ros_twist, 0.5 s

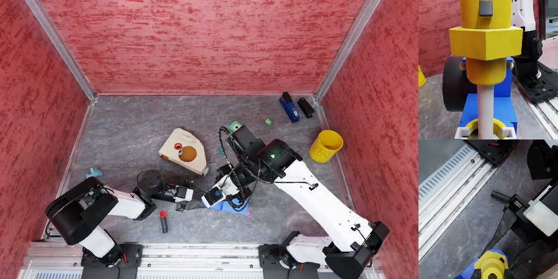R 127 -49 274, -24 63 -74, 79 57 23, 14. L 151 -22 158, -19 -98 -4, -96 19 -21, 36. Camera -83 -38 924, 52 1 -85, 1 -100 -1

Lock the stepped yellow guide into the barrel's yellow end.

right_twist: {linear: {x: 0.011, y: 0.006, z: -0.041}, angular: {x: 0.00, y: 0.00, z: 0.00}}
right_gripper: {position: 0.000}
left_twist: {linear: {x: 0.000, y: 0.000, z: 0.000}, angular: {x: 0.00, y: 0.00, z: 0.00}}
left_gripper: {position: 0.000}
